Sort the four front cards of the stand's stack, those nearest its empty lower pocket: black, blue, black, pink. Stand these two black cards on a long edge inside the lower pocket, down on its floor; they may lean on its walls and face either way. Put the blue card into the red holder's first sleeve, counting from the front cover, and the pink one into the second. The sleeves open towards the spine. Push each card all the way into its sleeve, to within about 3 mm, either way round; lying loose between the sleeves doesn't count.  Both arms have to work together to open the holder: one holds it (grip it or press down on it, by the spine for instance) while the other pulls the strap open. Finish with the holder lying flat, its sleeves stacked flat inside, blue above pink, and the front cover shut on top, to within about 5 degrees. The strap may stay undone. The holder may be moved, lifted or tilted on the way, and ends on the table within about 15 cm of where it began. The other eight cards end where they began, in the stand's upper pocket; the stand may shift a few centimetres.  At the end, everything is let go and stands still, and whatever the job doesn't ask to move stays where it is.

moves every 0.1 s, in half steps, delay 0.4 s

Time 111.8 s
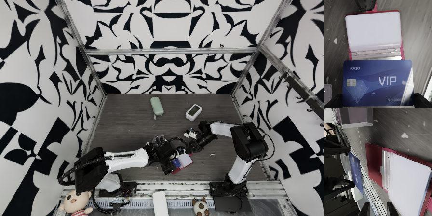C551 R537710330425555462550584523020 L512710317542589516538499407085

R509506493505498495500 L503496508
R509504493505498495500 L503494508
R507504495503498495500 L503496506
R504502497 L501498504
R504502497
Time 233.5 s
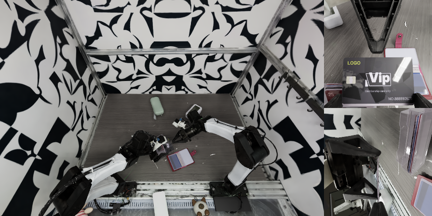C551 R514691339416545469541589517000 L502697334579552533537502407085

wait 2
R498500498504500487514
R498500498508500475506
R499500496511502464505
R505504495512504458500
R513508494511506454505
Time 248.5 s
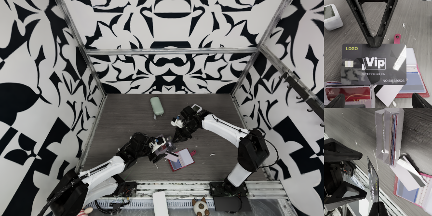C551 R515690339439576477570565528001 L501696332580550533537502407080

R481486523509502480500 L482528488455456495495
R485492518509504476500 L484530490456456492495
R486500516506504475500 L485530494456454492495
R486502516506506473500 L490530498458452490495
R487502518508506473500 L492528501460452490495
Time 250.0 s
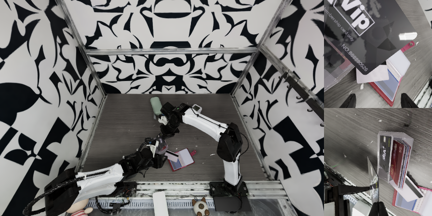C551 R500690345463591484584541537001 L500706323567559545574442465053

R506520511510506472500 L496512517478450471495
R512524510510506472500 L496512515477450469495
R518526510510506472500 L496512515479452469495
R520522509508506475500 L494510517481454470495
R518514512509504478500 L494506517486462476495
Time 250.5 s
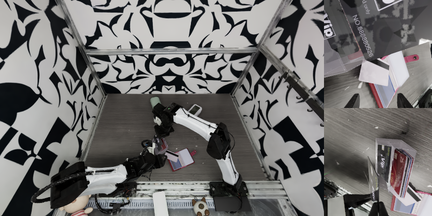C551 R495693347474596488588528539001 L501711323563558551570429495044

R518504512508504485500 L496504515488462473495
R516498510506504489500 L494508513486462474495
R515494508505506491500 L494508511489468479495
R513494508505506493500 L492508513488466475495
R511494506503504493500 L494508513488464473495
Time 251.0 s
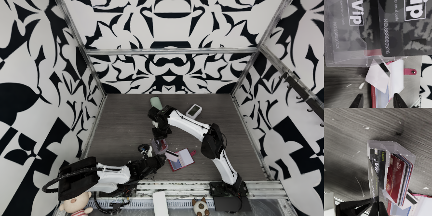C551 R495699347485598491590517540001 L501714323559556558556420520035

R511494506503504493500 L492510511491470479495
R509494507503504495500 L494502511496476484495
R507496505 L496494511501484490495
R506500501 L495498509501488496495
L491502507502492502495
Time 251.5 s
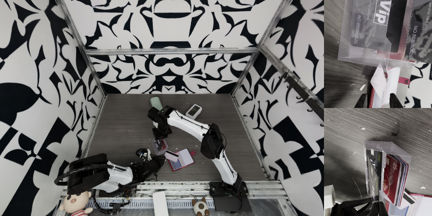C551 R496699347487599492591515539001 L501717324557554562540416536026

L491506507501494504500
L493506505501496504500
L494506503
L494504503
hold
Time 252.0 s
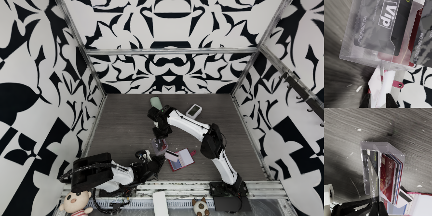C551 R497698348489599494592512538001 L501716324556551565532414540017

hold
hold
R492516497
R485530494
R485528494
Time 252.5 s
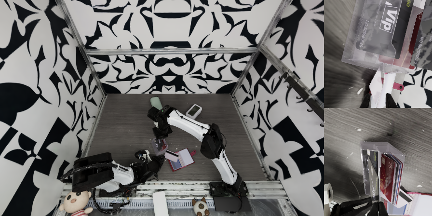C551 R497698348489599494592512538001 L501716325555551566532414540017

R479532495
R475534498
R477538497
R482532499
R484530498
R486528500
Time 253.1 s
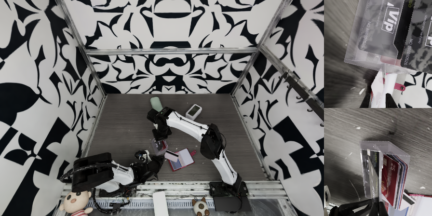C551 R496701347490599493592512538001 L500717325554552566532415540017

R486528498
R487532496
R485532496
R488532498
R488526500
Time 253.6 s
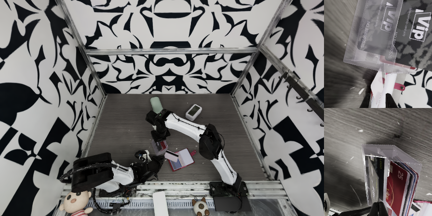C551 R494705347489599494592512538001 L500717325554552566533414540017

R492520499
R492516499
R493514497
R493514497
R493514497
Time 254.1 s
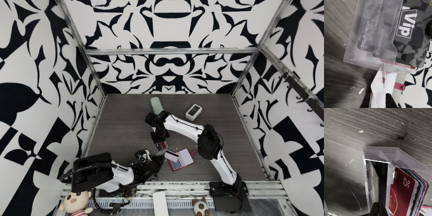C551 R493708346489599494592512538001 L500717325555552566533414540017

R496512499
R498510498
R500504500
hold
hold
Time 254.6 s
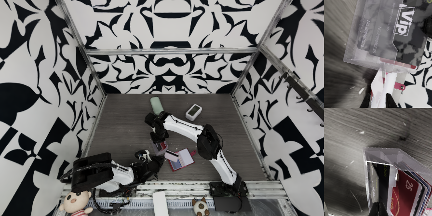C551 R492709346489599494592512538001 L501717325555552566533414540017

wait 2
R500502500
R498504500502500498500
R500506502503500493500
R505504503504500489500
R507498505506500487500
R509494507508500485500
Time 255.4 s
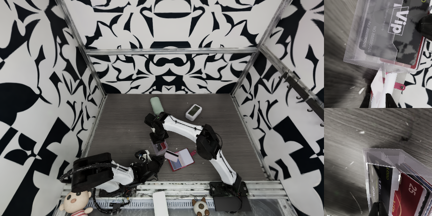C551 R492710346489599493592512538001 L501717325555552566533414540017

R511494504506502487500
R511496504504502489500
R511496504503502493500
R508496503
R508496503
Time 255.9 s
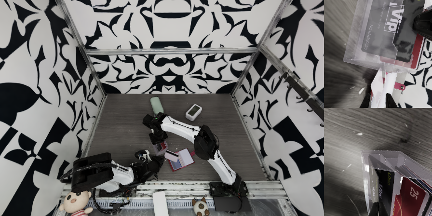C551 R492711346494600496592507539001 L501717325555552566533414540017

R508496503
R508496503
R504496501
R500496500
R498496500
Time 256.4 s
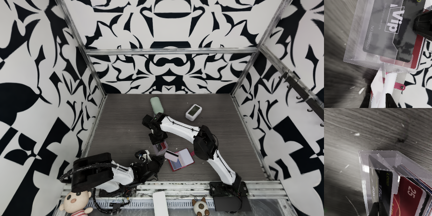C551 R492711346497600497592504538001 L501717325555552566533414540017

R496496501
R496496501
R496496501
R498496500
hold
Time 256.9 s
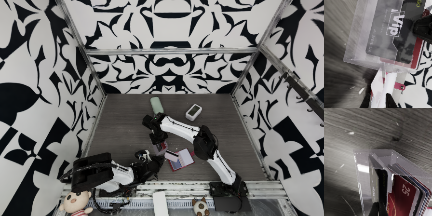C551 R494711346499600497592502538001 L501717325555552566533414540017

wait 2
R496498499500500500510
R496500499500500500510
R496500499500500500506
R499506496
R499496496
R499484496
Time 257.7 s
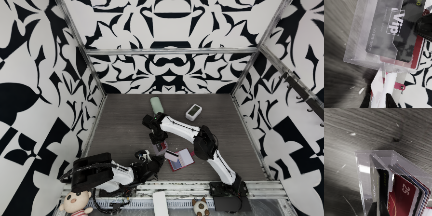C551 R493710347498600498592503538007 L501717325555552566533414540017

R501464496
R505448493
R518454495503488508500
R532468497511478517500
R546478493516470524500
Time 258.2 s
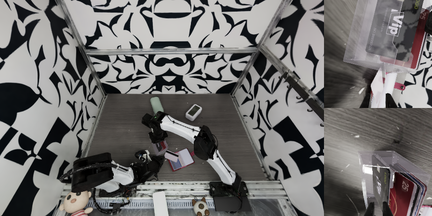C551 R492708347497600499592504538010 L501717325555552566533414540017

R531458505526466541500
R513448518534464554500
R507454517536460555500
R504466514535458556509
R504470512534458554509
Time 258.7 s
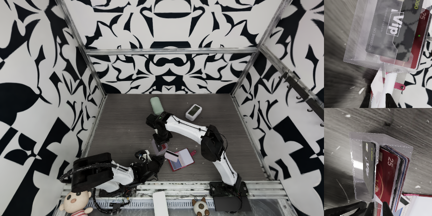C551 R501705343496600498589504546010 L501717325555552566533414540017

R506468511534458554505
R505462509536458553500
R505460507538458555500
R507460505538456555500
R508460501538456553500
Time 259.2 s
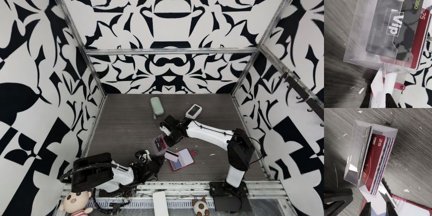C551 R510702342471595508575518563018 L501717325555552566533414540017

R508460499538456553500
R509458495538454553500
R513458492538454553500
R515458490540452553500
R516458485540452553500
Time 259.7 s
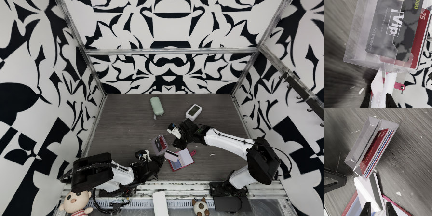C551 R518701340446584512556524579018 L501717325555552566533414540017

R518458483540452553500
R519458479540450553500
R519458477540452551500
R517460475539456547500
R514464474534460539500
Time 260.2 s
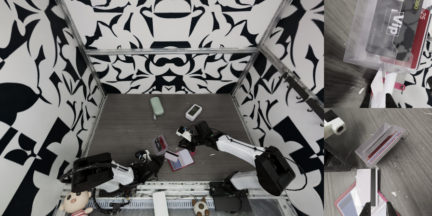C551 R526700339425566510533524592018 L501717325555552566533414540017

R506472475527470530500
R504480475522474525500
R508488475516476524500
R513490478515478522500
R515492478513480522500
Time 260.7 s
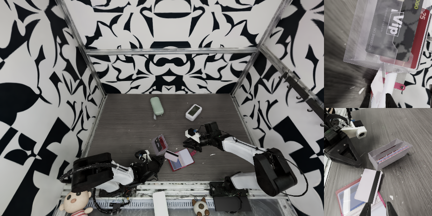C551 R531696338411546503510513599018 L501717325555552566533414540017

R514490474513480522500
R511490476511482519500
R507492479506486515500
R501490482506490511500
R500486488506492511500
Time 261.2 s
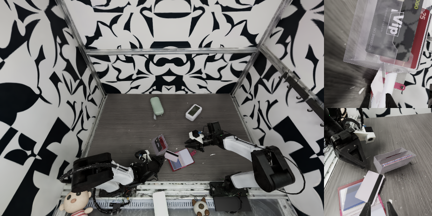C551 R534695337407537497499505600018 L501717325555552566533414540017

R499486490503494510500
R499488492503494510500
R499490494501496508500
R501494496
hold
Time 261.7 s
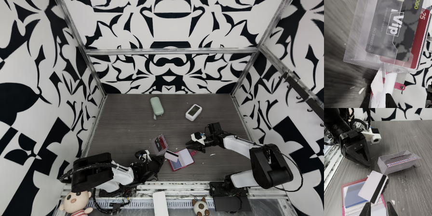C551 R535695335406533493493502600018 L501717325555552566533414540017

hold
hold
hold
hold
L506508501500502500500
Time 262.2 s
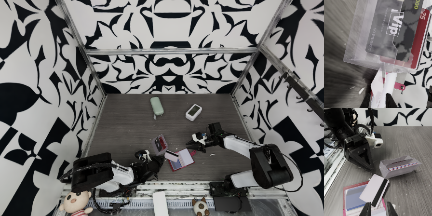C551 R535694334405530491491500600018 L501717325555552566533414540017

L511516504500504502500
L513522508498508502500
L515518508498510502500
L519508507500510498500
L523504505502510498500
L523502507502508498500
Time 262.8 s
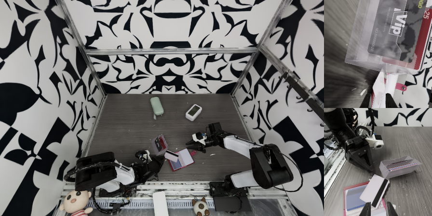C551 R535694334405529491491501600018 L501719325554553565534415540017

L522500511
L520500513
L513502508
L508504503
L506502499
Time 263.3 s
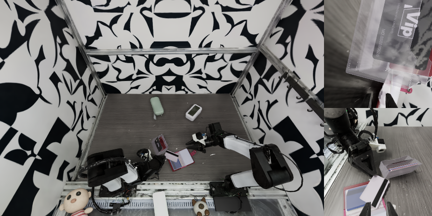C551 R535694334405529491491501600018 L503721327556554563536416540017

L504504499
L504504499
L504504499
L502504500
hold
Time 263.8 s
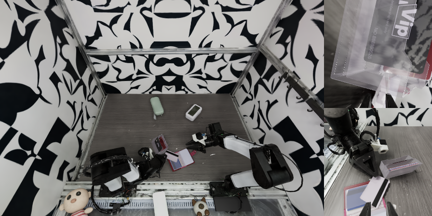C551 R535694334405529491491501600018 L504721328557552563535415539017

hold
hold
hold
L500500500500498500495
L500500500500498500495
L500500500500498500494
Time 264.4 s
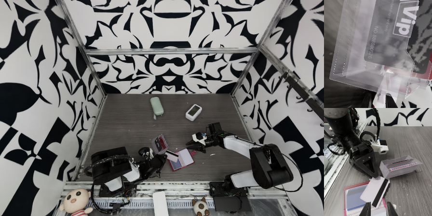C551 R535694334405529491491501600018 L505721328558553562536415539017

L498500500500498500495
L498502500498498500495
L498502500500498500495
hold
L494506499
L492512497497500507500
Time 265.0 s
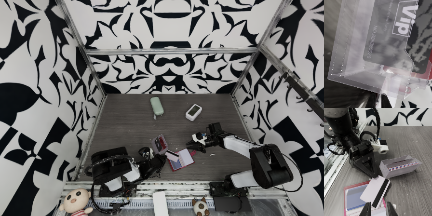C551 R535694334405530491491501600018 L505721328558553562536415539005

L492512497497500507500
L491512495497500507506
L495504495497502507500
L497494494497502507500
L501484492502500502500
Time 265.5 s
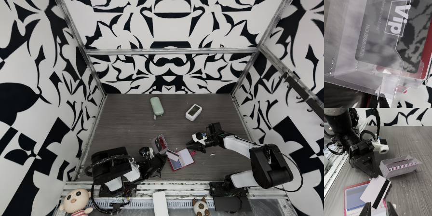C551 R535694334405530491491501600018 L506720329559550563533414538002

L505476491508500497500
L511468492511500492500
L513458494514500486500
L514462496512500486500
L510468501510500486500
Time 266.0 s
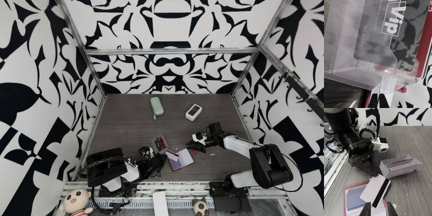C551 R535694334405530491491501600018 L505718328558552563534414539002

L508470503508500487500
L508472503506500487500
L508472503506502489500
L508472503506502489500
L508474503506502489500
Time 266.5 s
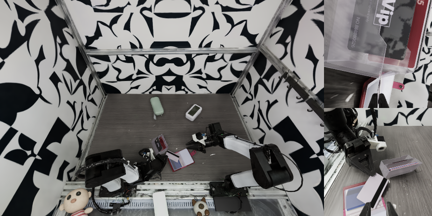C551 R535694334405530491491501600018 L506717327558549565534413536001

L508480501505500491500
L506488501503500493500
L504494499
hold
hold
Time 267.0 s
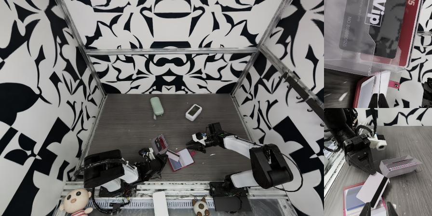C551 R535694334405530491491501600018 L507714327559546566531411534001

L498504498
L498504498
L498504500
L498504500
L498504500
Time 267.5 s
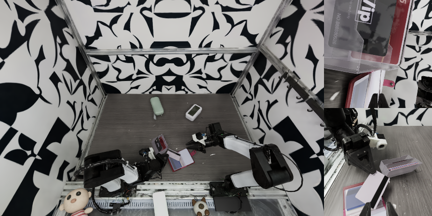C551 R535694334405530491491501600018 L508713327561543567528410532001

L500504500
L500504500
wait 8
L502496498
L505490495
L509482493
L513474492502502498500
L515468494507512507500
L515472494515522516500
L515472492520534525500
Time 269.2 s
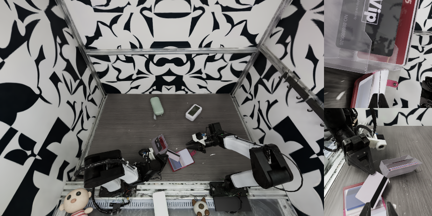C551 R535694334405530491491501600018 L507714327560545566531411533001

L517478489522540529500
L515476494524544529500
L516476496526546528500
L516474498528548526500
L518472495530550526500
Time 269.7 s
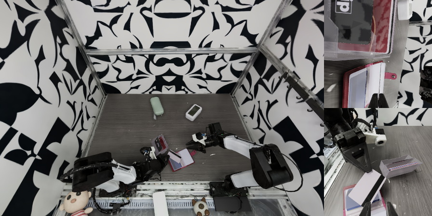C551 R535694334405530491491501600018 L509710325563545563540412523001

L519470495532550524500
L520466497533552519500
L518464499535552517500
L516464500537552515500
L518460497538552513500
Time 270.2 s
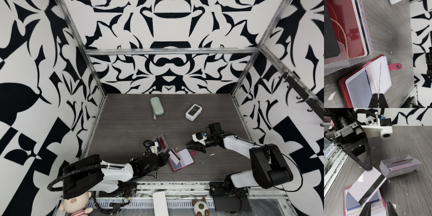C551 R535694334405530491491501600018 L509707326569549553559419498001

L518458499540552510500
L518456501542552508500
L518454501543552506500
L518454501545552503500
L518454501545552501500
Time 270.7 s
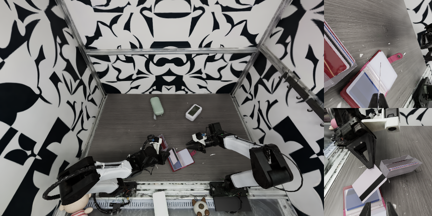C551 R535694334405530491491501600018 L509705327575550543565431467001

L519454503546550499500
L518456501546550499500
L516460502548550497500
L517458504550548497500
L517458506550548495500
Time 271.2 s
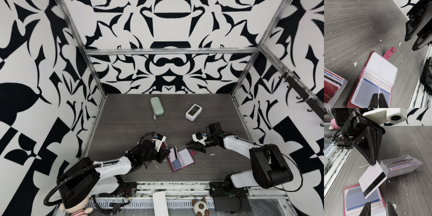C551 R535694334405530491491501600018 L510701330582547533556446437001

L519454507551548490500
L518454512553546488500
L518456510553544486500
L517454506544536485500
L517452508546534485500
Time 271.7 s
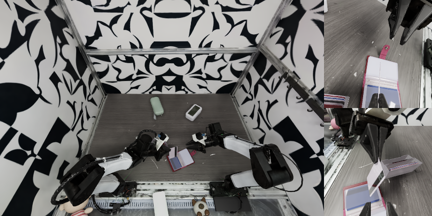C551 R535694334405530491491501600018 L511699332587544522539466414001

L516450510548534483500
L514456512540528484500
L511460506528522486500
L512462500520516487500
L510464502515510490500
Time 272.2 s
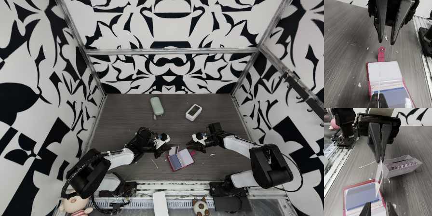C551 R535694334405530491491501600018 L512697333591538513519486403001

L509468505511508490500
L509468505509506491500
L507474503507506491500
L504484501505504495500
L500492502
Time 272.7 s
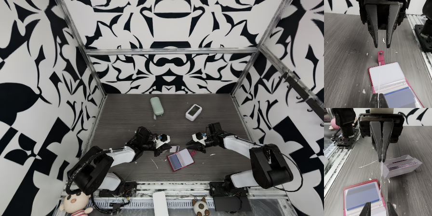C551 R535694334405530491491501600018 L512695334593535509511497401001

L500496502
hold
hold
hold
R486506502500504500500
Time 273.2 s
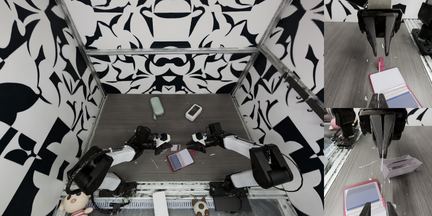C551 R535694334405530491491501600018 L513692335595531507507500400001

R472512502500508500500
R462516504502512500500
R457506512506512499500
R465492525510514502500
R468488529510512502500
R473492524508510503500
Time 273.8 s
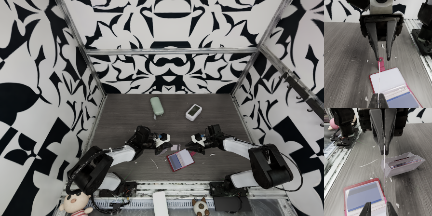C551 R533697332405530492493504600018 L513692335595531507507500400001

R474496518507508503500
R482496513507506503500
R481494511507504503500
R479494511508504503500
R477496509506502501500
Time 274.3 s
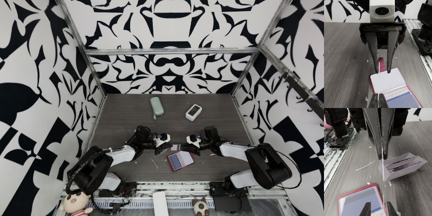C551 R528699333405531496498504600018 L514692335595531507507500400001

R483496509506502501500
R489494510506502501500
R491490509507502503500
R491490509507502503500
R493490507507502503500
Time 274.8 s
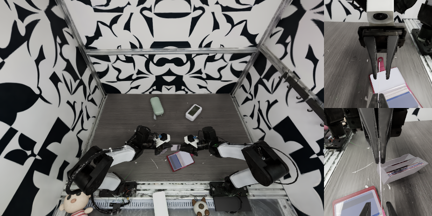C551 R525700333405531498499504600018 L513692335595531507507500400001

R493492505506502501500
R495494505
R496496503
R498496502
hold
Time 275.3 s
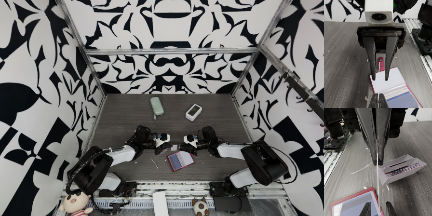C551 R524700334405531499500503600018 L513692335595531507507500400001

hold
hold
hold
R500498500500498502483
R500498500500498502483
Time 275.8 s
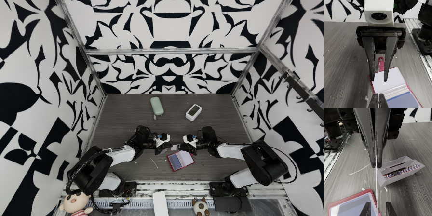C551 R523699335405531500501501600018 L513692335595531507508500400001

R500498500500498500495
hold
hold
hold
hold
hold
